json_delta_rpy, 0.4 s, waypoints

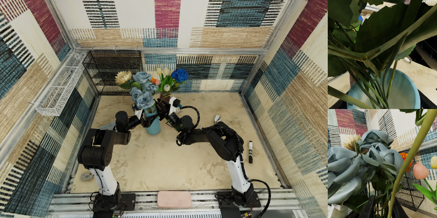R 423 89 272, 63 65 43, 77 -60 -22, 24. L 422 126 189, 57 -82 0, -82 -57 1, 77. Camera -115 65 884, 62 -1 -78, -2 -100 0

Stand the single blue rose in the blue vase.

{"right": {"position": {"x": -79.0, "y": -140.4, "z": 11.0}, "rotation": {"roll": -16.4, "pitch": 9.9, "yaw": -9.1}}, "left": {"position": {"x": 0.1, "y": 0.2, "z": 0.0}, "rotation": {"roll": 0.0, "pitch": -0.1, "yaw": 0.0}, "grip": 0.38}}
